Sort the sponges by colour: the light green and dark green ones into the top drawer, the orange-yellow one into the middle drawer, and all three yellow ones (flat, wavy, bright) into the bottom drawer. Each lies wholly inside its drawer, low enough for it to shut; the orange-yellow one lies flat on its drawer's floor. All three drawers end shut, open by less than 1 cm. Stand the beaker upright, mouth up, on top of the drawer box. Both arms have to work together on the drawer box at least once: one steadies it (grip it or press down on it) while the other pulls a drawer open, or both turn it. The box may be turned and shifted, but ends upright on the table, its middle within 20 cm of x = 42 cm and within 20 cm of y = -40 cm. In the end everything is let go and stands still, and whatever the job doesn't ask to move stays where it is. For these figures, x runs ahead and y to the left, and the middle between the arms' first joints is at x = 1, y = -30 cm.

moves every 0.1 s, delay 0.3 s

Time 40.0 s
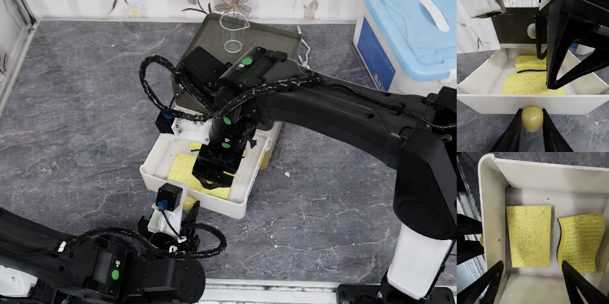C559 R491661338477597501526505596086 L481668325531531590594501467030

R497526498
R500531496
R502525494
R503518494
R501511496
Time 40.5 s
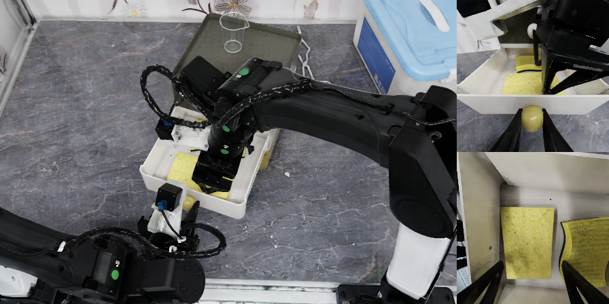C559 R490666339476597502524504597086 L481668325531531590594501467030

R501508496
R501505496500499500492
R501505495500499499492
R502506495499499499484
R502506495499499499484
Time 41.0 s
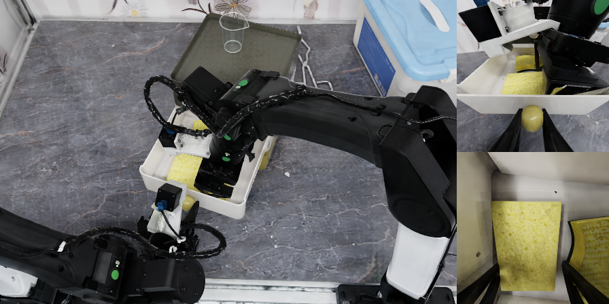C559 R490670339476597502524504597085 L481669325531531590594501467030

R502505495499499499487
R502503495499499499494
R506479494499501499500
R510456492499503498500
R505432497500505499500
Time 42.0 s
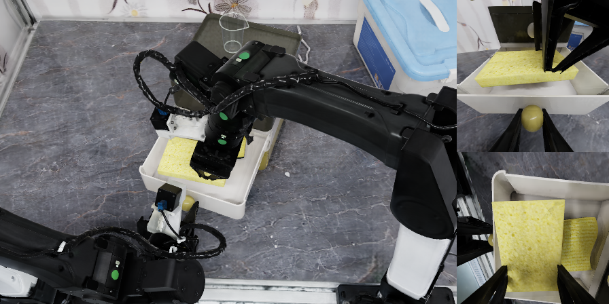C559 R488653339474596503526504597065 L481669325531531590594501467030

R507498500500503497500
R504498502501502498500
R503497502
R501497503
R499496503
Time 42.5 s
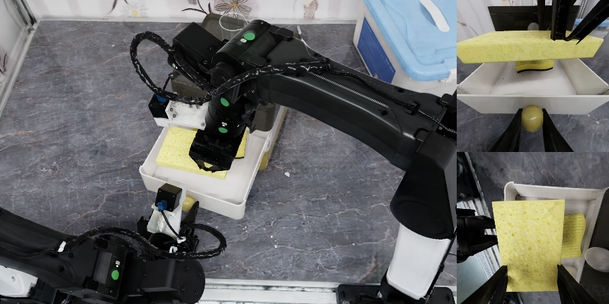C559 R490649338476597501528505596065 L481669325531531590594501467030

R498496502
R498497502
R499498501
hold
hold
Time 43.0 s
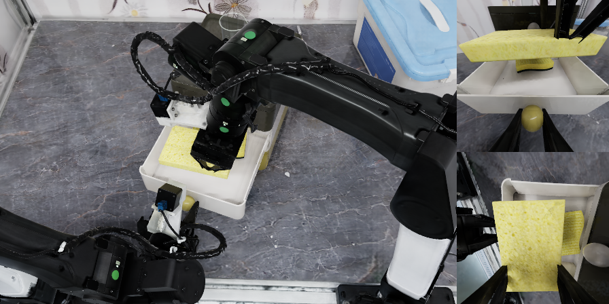C559 R491648338478598502529504596065 L481669325531531590594501467030

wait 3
R514500496500501501500
R528501492
R540501488
R544498487
R542499488501501502500
R542503486
R531505489
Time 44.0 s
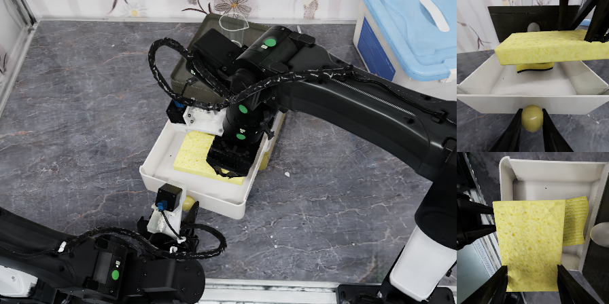C559 R498649335479598502530505595065 L481669325531531590594501467030

R531505489
R533505487
R541507483498499500500
R531504486
R532504484
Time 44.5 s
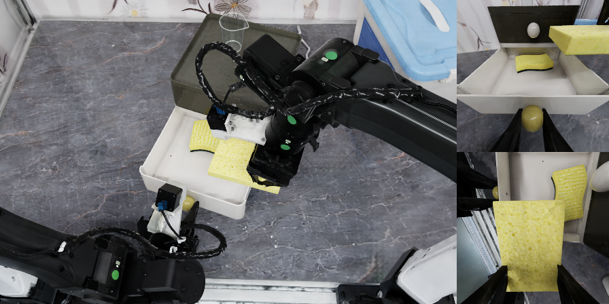C559 R514648330478597505533503594065 L481669325531531590594502467030

R535507483496499500500
R544510479496499499500
R532507482496499499500
R531508483496497500500
R534512485496497500500
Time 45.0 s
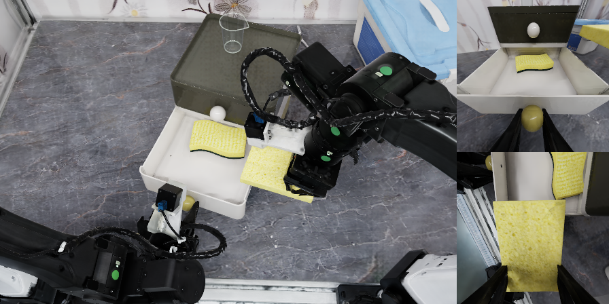C559 R528648327477597507535501594065 L481669325531531590594502467030

R538515486495499499500
R530524488496497500500
R521535492496495500500
R515542495496495501500
R505543500498495502500
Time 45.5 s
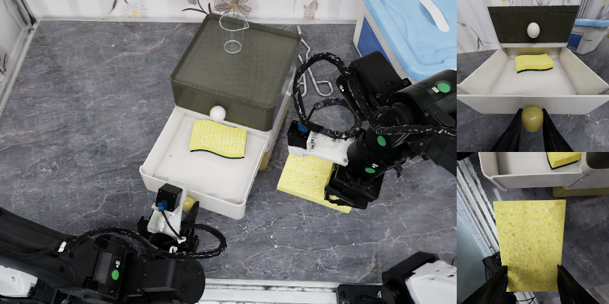C559 R542650323478597508539501592065 L481669325531531590594502467030

R496542504500496503500
R491544506501496503500
R491547506501497503500
R491548505501498503500
R491545504501498503500
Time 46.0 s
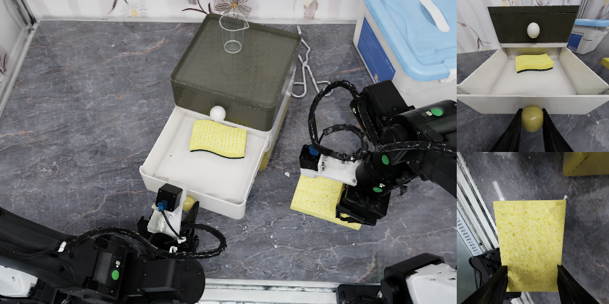C559 R548665322480598504537504593065 L481669325531531590594502467030

R491533504501498504500
R493527500502499504500
R496523496501499504500
R498523490
R499519489
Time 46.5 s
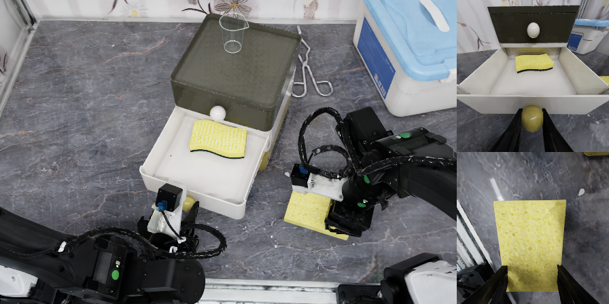C559 R547681323479598504536504593065 L481669325531531590594502467030

R498516491
R498514491
R498513490
R499514489
R499514488
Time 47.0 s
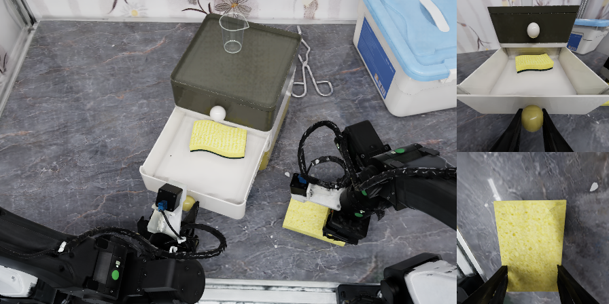C559 R547687322479598505536503593065 L481669325531531590594502467030

R499512489
R499509490
R498507491
R498506491497499502528
R499506490497499501528
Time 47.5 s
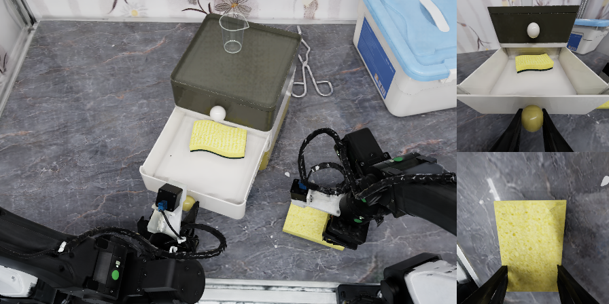C559 R547690321478597506535502593065 L481669325531531590594502467030

R499506490497499501517
R499505491497500501500
R499502494
R499501498
R500500499
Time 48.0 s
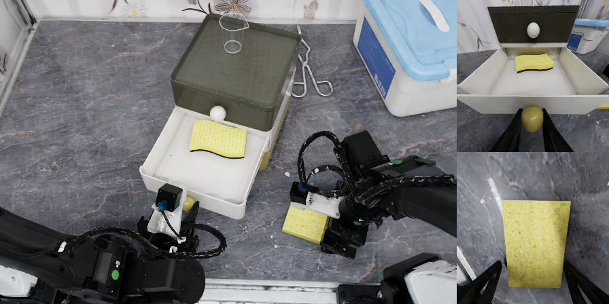C559 R547691320478597505535503594092 L481669325531531590594502467030

hold
hold
hold
hold
hold
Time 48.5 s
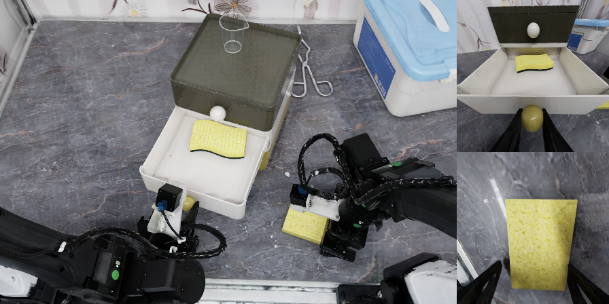C559 R546692319477597504535505594092 L481669325531531590594502467030

R504485498505500499500 L500501500500500500490
R507471497509499497500
R510459495513499496500 L500502500
R510470496508500494500
R508469501507501493492 L500502500
R506466505508502492492 L500503500
R503457510511502493484 L500503499
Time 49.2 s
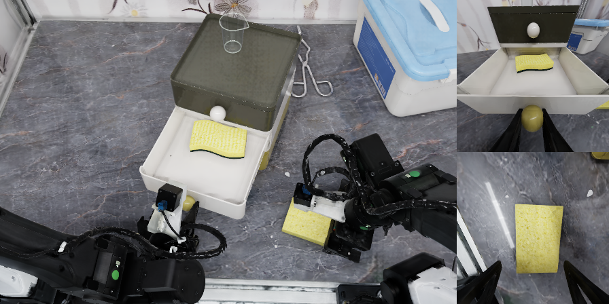C559 R546683318475595515533494594092 L481669325531531590594502467029

R503462511511502494489 L500503499
R502463513512503494484 L499503499
R500463513513503493484 L498504500
R496455516516503493486 L498505500
R498462516514504495494 L498505500
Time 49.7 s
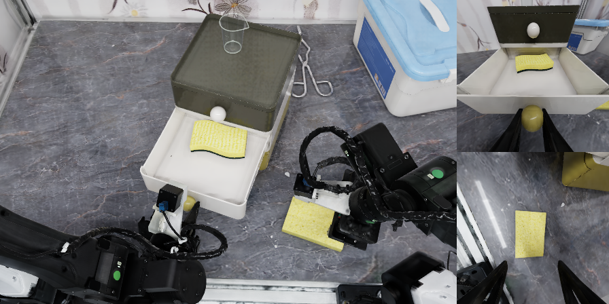C559 R546671320478594525531483593074 L481669325531531590594502467029

R491468519515505495484 L498505499
R485473521515505494484 L497505499
R474469524518504494488 L497506499
R480472525516506496500 L497506499
R476474528519507499484 L497506499
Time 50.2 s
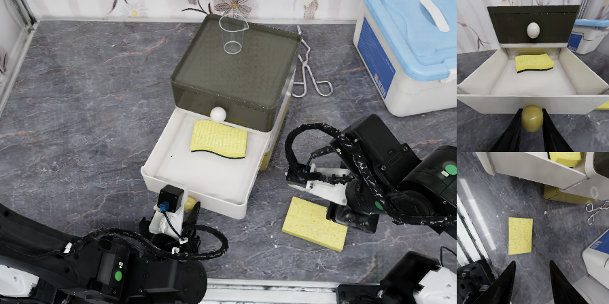C559 R542658322482591538528467590046 L481670325531531590594502467029

R471477528520506499484 L496505499
R461476529522504500490 L496505499
R466477528519505501500 L496505499
R465476530520506502486 L496505499
R462476530521505502492 L496505499
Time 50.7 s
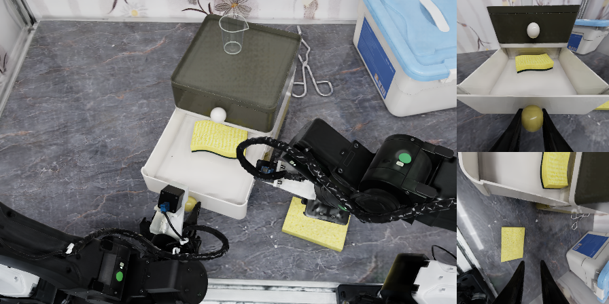C559 R532654327491587549522454586023 L482670325531530590594502467029

R455476531522503502493 L497504499
R465479526519503503500 L497503500
R465480529520504503495 L498503500
R462481531521504502495 L498502500
R455483533522503501500 L498502500
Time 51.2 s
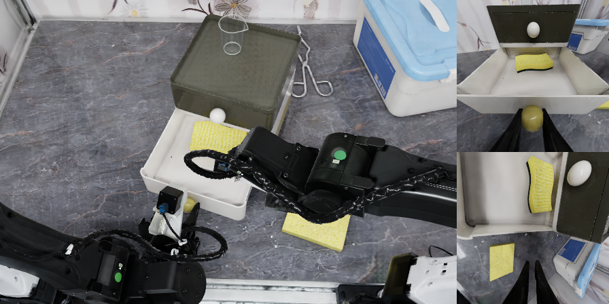C559 R518653334494578562519440578008 L481670325531530590594502467029

R462483529519502502500 L499502500
R463485529520502502500
R461486530521501502500
R456491532522501501500
R463491527520501501500
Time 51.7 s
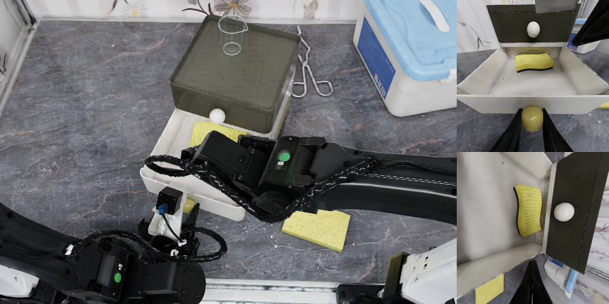C559 R506653341497568573517428568000 L481671325531530590594502467029

R474493525516502503500
R483493523513502504500
R489497522511503504500
R494504520509503502500
R499507519508503501500
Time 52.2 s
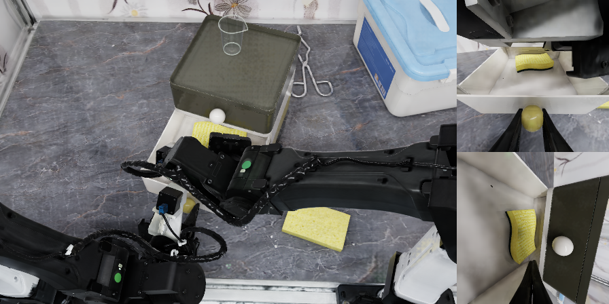C559 R496657349496557582513419557000 L481671325531530590594502467029

R500506517507503500500
R499502515507503501500
R498501514507503501500
R499503513506503501500
R500504513506504500500
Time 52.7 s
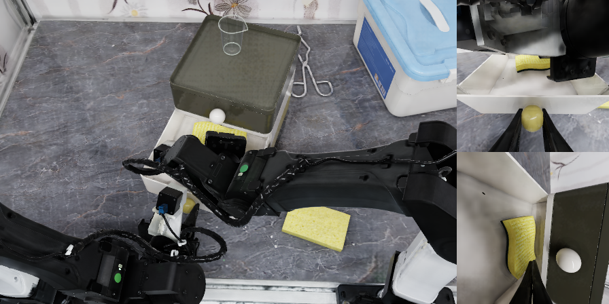C559 R494660353495554584514417554000 L481671325531530590594502467029

R500503513506504500500
R500500511505504500500
R502497510505504500500
R502496509505504500500
R502496509505504500500
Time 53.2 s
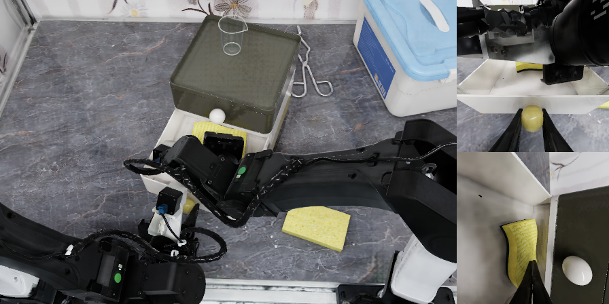C559 R493663355494552585514416553000 L481671325531530590594502467029

R502496509505504500500
R502496508504503500500
R501496505503502500500
R500496503
R500498501
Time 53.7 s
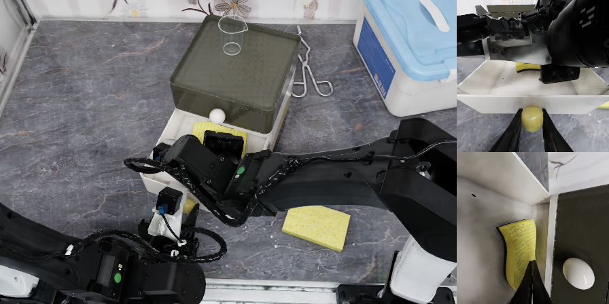C559 R493663356496551586515415551000 L481671325531530590594502467029

hold
hold
hold
hold
R499502507501500500500
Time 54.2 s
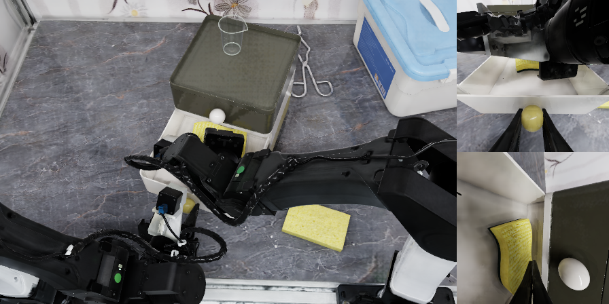C559 R493662357497548587516414548000 L481671325531530590594502467029

R498503515
R501506520502500499500
R502506521
R501507518502497501500
R501510515501496501500
R504516513501497501500
R505518511
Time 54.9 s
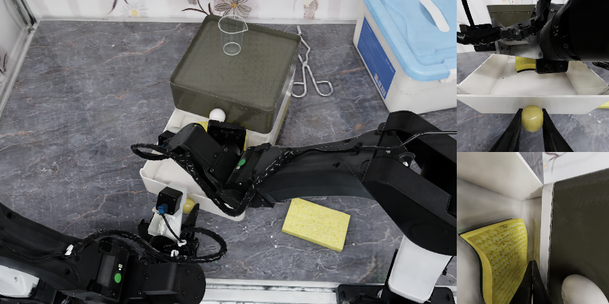C559 R495664363500547589515413546000 L481671325531530590594502467029

R505518500494500504500
R503519489486501505500
R502519483478502505500
R501518479472502504500
R500515476469501504500
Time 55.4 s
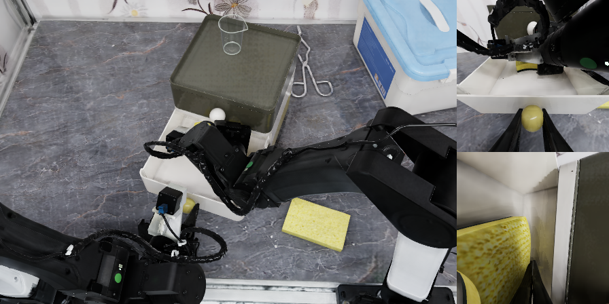C559 R497668367498546589516412545000 L481671325531530590594502467029

R499513473468501505500
R499513466467501505500
R498511461466501505500
R496510454466500505500
R494509448466500505500
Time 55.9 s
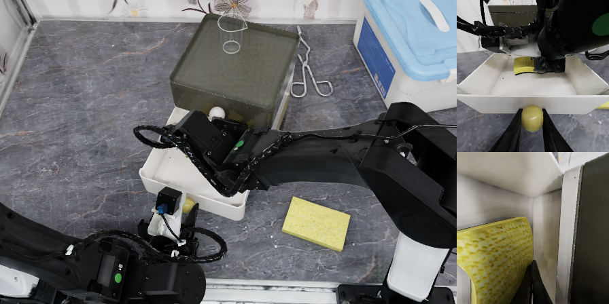C559 R495669363498565576524426563000 L481671325531530590595502467029

R496509445466500505500
R497508442466500505500
R500491452468499503500
R503474462470499502500
R501466472471499502500
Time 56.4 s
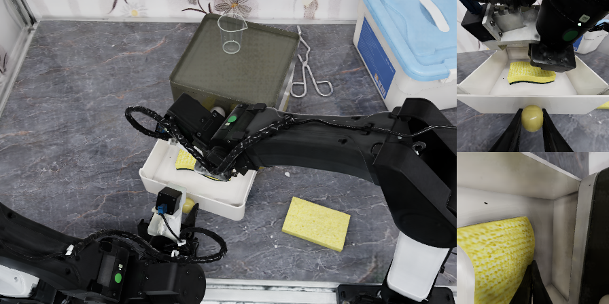C559 R491669354492584553533452581000 L481671325531530590595502467029

R500469479472500502500
R504486480476500499516
R508500477479499496516
R510505473482498495528
R508501475485499497517
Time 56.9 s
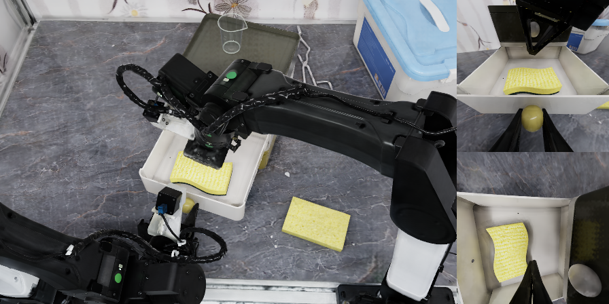C559 R487658348483593532535475590000 L481671325531530590595502467029

R506497478488499499525
R505495480489500500517
R505495481489500500525
R504493481489500500517
R503492483489501500525
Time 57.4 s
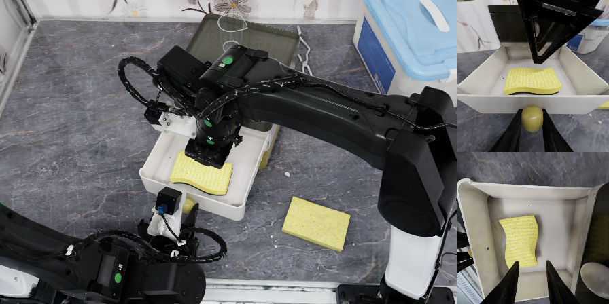C559 R489658344486598517534489593043 L481671325531530590594502467029

R503493483489501500516
R503496485491501500508
R504499487492500499500
R504500488493500499500
R503499489493500499500
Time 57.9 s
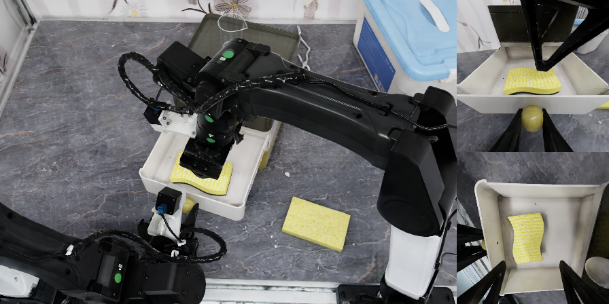C559 R488655341485598511534495594079 L481671325531530590594502467029

R503499489494500500500
R502499492495500500500
R502499494497500500500
R501499497
hold
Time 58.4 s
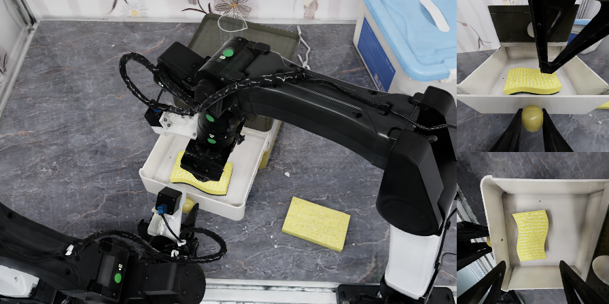C559 R489655339485599507534499594079 L481671325531530590594502467029

hold
hold
hold
R492505506502497502500
R485512510504494504500
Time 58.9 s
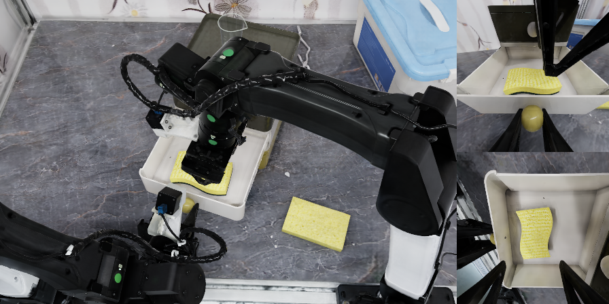C559 R489655338485599504534501594079 L481671325531530590594502467029

R488521510505491506500
R493529507506489507500
R499525503504491505500
R497508503504493506500
R490496506505495508500
R490499506504497506500
R494507503503498504500
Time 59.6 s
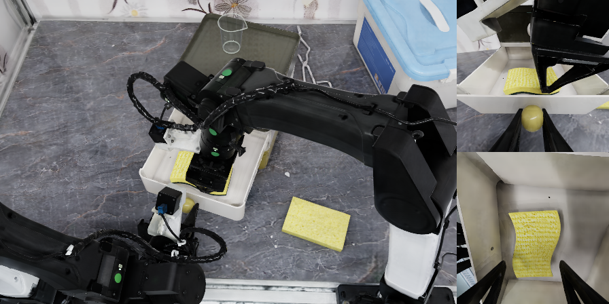C559 R489666339484599504527500596079 L481671325531530590594502467029

R498513501502498502500
R500519499
R501520499
R500516499
R501511499
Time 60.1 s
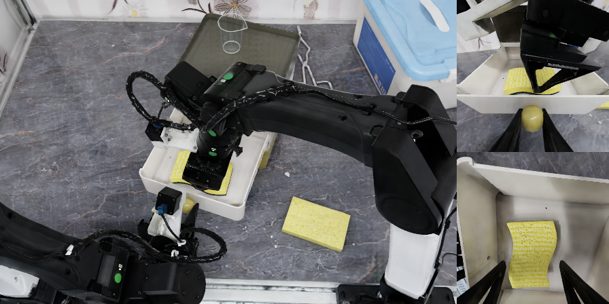C559 R486667341479597507526498597079 L481671325531530590594502467029

R500506499502498502492
R500504499502498502492
R500502499501498501484
R500500499501498501484
R500500499501498501484
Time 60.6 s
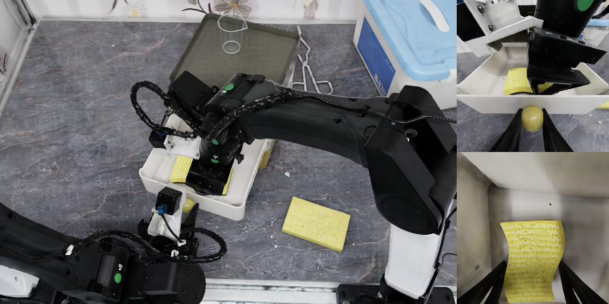C559 R487672340479597507526498597074 L481671325531530590594502467029

R500500499501498501490
R503477496501500501494
R506454493501502501500
R502430494501504501500
R496414498502506502500
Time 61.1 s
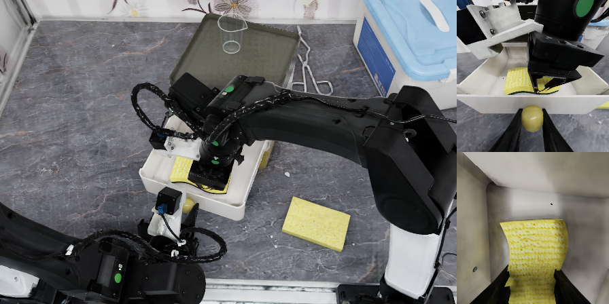C559 R487672340478597507525498597053 L481671325531530590594502467029

R498439497501505500507
R507473492498503496500
R514503489496502492500
R512507492497502493500
R507505496499502495500
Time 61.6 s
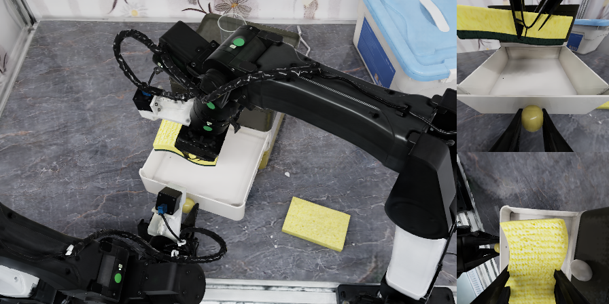C559 R483647342471595512528496596053 L481671325531530590594502467029

R504504497499502496500
R503504498499501497500
R501503499
R499502501
R499502501
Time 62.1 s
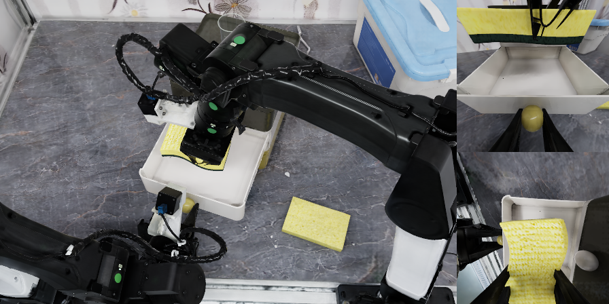C559 R487647339477597510529498596053 L481671325531530590594502467029

R498501501
R498500501
R498499501
R498498501
R498498501
